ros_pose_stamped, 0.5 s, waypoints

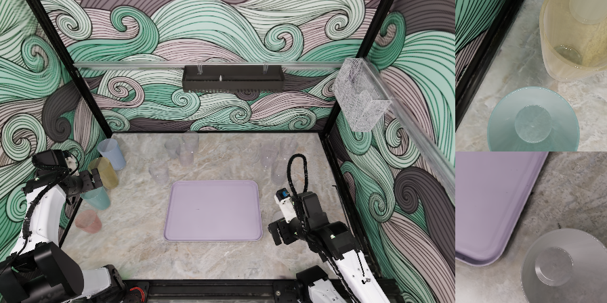R 176 -234 158, 50 22 -84, 41 -91 0, 95. L 306 455 186, 52 25 -82, 44 -90 1, 96. Camera -129 -58 877, 65 0 -76, 0 -100 -1
right_pose: {position: {x: 0.1758, y: -0.2342, z: 0.1580}, orientation: {x: -0.937, y: -0.203, z: -0.279, w: 0.059}}
right_gripper: {position: 0.0954}
left_pose: {position: {x: 0.3058, y: 0.4547, z: 0.1859}, orientation: {x: -0.928, y: -0.215, z: -0.296, w: 0.066}}
left_gripper: {position: 0.0957}

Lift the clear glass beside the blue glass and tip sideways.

right_pose: {position: {x: 0.1613, y: -0.2580, z: 0.1628}, orientation: {x: -0.940, y: -0.139, z: -0.308, w: 0.042}}
right_gripper: {position: 0.0968}
left_pose: {position: {x: 0.3016, y: 0.4525, z: 0.2009}, orientation: {x: -0.928, y: -0.210, z: -0.299, w: 0.068}}
left_gripper: {position: 0.0964}
